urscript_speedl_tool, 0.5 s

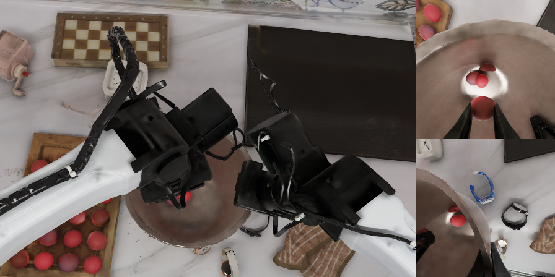R 122 704 241, -27 92 30, 94 32 -15, 8. L 11 699 254, 13 98 17, 92 -19 35, 29. Camera 863, 8 90 42, 100 -8 0

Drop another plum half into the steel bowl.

speedl(in_tool([0.000, 0.000, 0.000, 0.00, 0.00, 0.00]), a=5) # right
rq_move(255) # right
speedl(in_tool([-0.007, -0.020, 0.011, 0.07, -0.02, 0.01]), a=5) # left
rq_move(185) # left
